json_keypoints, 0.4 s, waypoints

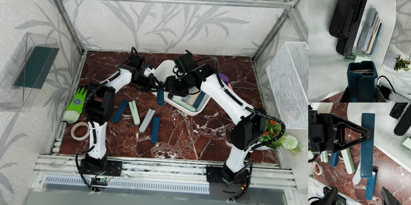R 335 -1 201, 16 50 -85, 1 -86 -50, 55. L 406 42 110, -1 -83 -56, 6 -56 83, 29. Camera -134 45 950, 47 2 -88, 6 -100 1
{"right": {"points": [315.7, -61.0, 303.1, 334.9, 31.3, 219.9, 335.7, -33.4, 182.0]}, "left": {"points": [406.5, 141.1, 176.5, 407.5, 28.0, 129.8, 404.3, 55.1, 89.4]}}

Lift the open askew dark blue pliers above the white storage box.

{"right": {"points": [318.0, -59.6, 301.9, 337.3, 33.1, 218.8, 338.0, -32.8, 180.5]}, "left": {"points": [404.3, 140.9, 198.7, 405.5, 27.9, 154.4, 405.1, 47.0, 121.7]}}
